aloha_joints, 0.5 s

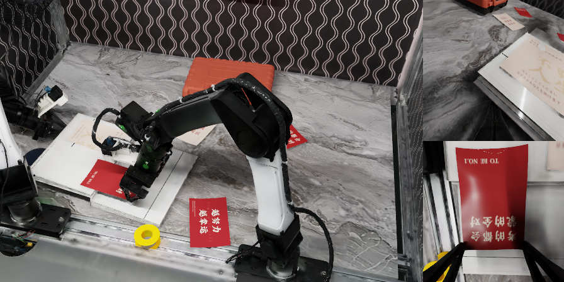R joints 68 103 64 -31 -7 -15, 127 65 57, 2 36 -93, 99 -10 -2, 91. L joints 35 116 56 -46 54 96, 293 344 25, 33 -75 -57, -84 -51 19, 0. Camera -569 -286 938, 70 17 -70, 23 -97 0
[0.611, 2.026, 0.978, -0.797, 0.938, 1.675, 0.00, 1.195, 1.797, 1.117, -0.541, -0.117, -0.254, 0.97]

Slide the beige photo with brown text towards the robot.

[0.611, 2.030, 0.980, -0.803, 0.938, 1.677, 0.00, 1.203, 1.808, 1.149, -0.522, -0.113, -0.235, 0.94]
